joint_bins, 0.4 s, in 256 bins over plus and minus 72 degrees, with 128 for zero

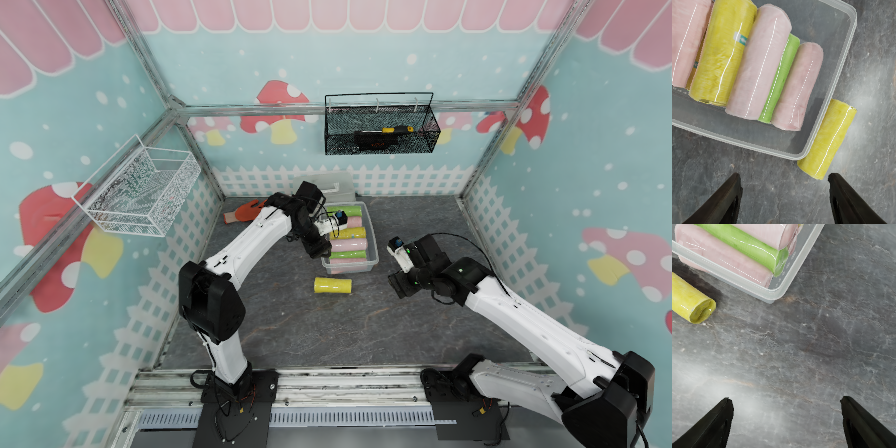R joints 34 70 57 -49 6 -1, 259 -157 158, 46 17 -87, 51 -85 10, 78. L joints -27 107 100 -67 15 38, 354 80 173, 13 -36 -92, -92 -40 3, 62. Camera -53 41 797, 62 0 -78, 0 -100 0

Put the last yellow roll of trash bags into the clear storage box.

148 145 130 146 125 92 165 144 90 87 139 112 92 235
